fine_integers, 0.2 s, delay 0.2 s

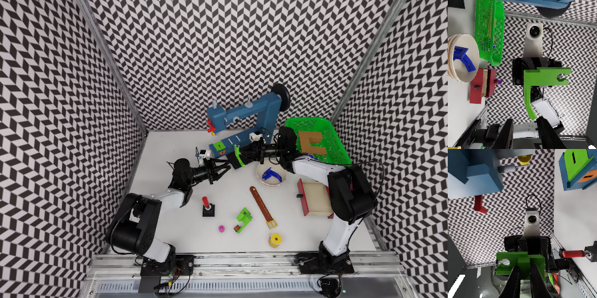R 371 4 253, 2 100 -7, -11 -6 -99, 13. L 320 65 233, 34 -94 2, 10 6 99, 27. Camera -120 72 884, 63 1 -78, -1 -100 -2
37141,355,25321,-16349,1041,698,1262,32008,6538,23286,15097,3561,1833,2738

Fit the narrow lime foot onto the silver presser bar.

37129,372,25339,-16349,1041,698,0,32644,4435,23423,15144,3359,1772,2652
